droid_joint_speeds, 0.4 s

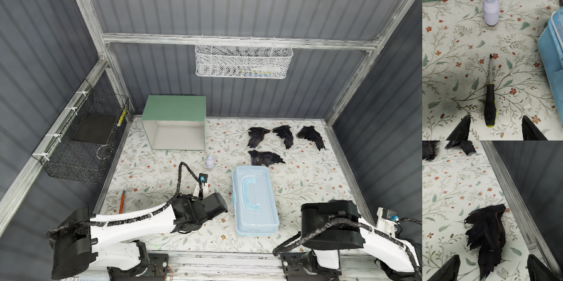R joints -108 60 35 -59 -55 -87, 94 -490 138, 78 -27 -56, -31 -95 4, 68. L joints -67 74 47 -39 -33 -51, 193 83 127, 63 -10 -77, -17 -99 0, 50. Camera -114 58 877, 62 -1 -78, -1 -100 1

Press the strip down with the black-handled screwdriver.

[-0.01, 0.01, 0.00, -0.01, 0.00, -0.02, 0.25, 0.00, 0.00, 0.00, 0.00, 0.00, 0.00, 0.45]
